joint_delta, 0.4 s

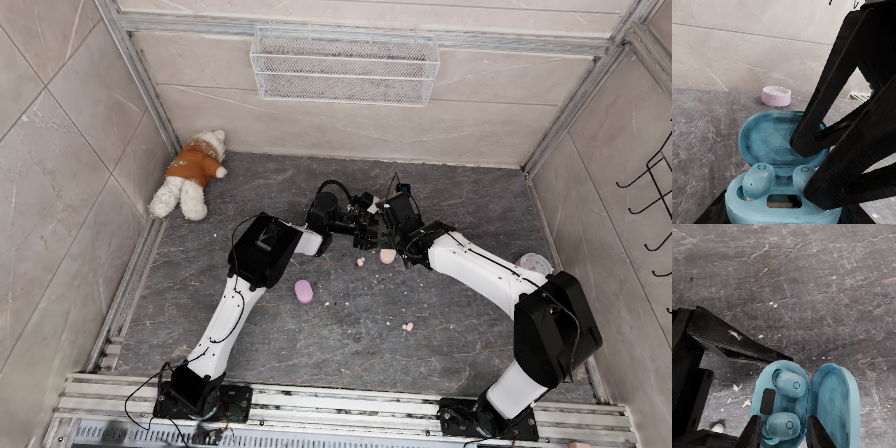R joints 36 100 70 -26 23 27, 398 -108 127, 65 -3 -76, 0 -100 4, 29. L joints -28 149 90 62 70 -10, 416 -97 93, -15 -99 3, -98 15 11, 59. Camera -84 40 869, 55 1 -83, 5 -100 3

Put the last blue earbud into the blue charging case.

R443457668250430493531 L500500500502500500490
